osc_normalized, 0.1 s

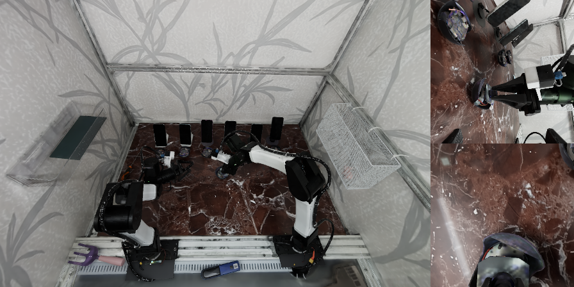R 345 -10 54, 11 44 -89, 90 -42 -9, 19. L 327 164 121, 49 -85 -21, -8 -28 96, 72. Camera -122 76 854, 63 -5 -78, -4 -100 3

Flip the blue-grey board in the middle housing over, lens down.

[-0.006, -0.010, 0.004, 0.071, 0.077, -0.047, 0.89, 0.000, 0.000, 0.000, 0.000, 0.000, 0.000, -0.52]
